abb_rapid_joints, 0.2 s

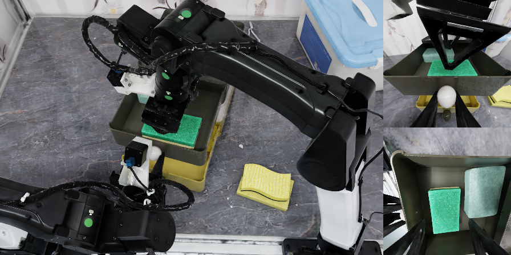R joints 57 113 118 -83 1 -17, 223 41 220, 12 16 -98, 96 -28 7, 76. L joints -93 71 30 -14 -74 -52, 148 68 174, 95 -23 -22, -24 -97 -2, 29. Camera -146 -26 773, 52 3 -85, 4 -100 -1
T_ROB_R: MoveAbsJ [56.7,112.7,118.3,-83.3,1.3,-17.0], vmax, fine, tool0;
T_ROB_R: g_MoveTo 75.9;
T_ROB_L: MoveAbsJ [-92.7,70.6,30.0,-14.1,-73.6,-52.0], vmax, fine, tool0;
T_ROB_L: g_MoveTo 29.0;

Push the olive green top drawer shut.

T_ROB_R: MoveAbsJ [52.2,99.5,107.7,-76.5,-7.9,-20.5], vmax, fine, tool0;
T_ROB_R: g_MoveTo 76.6;
T_ROB_L: g_MoveTo 24.5;
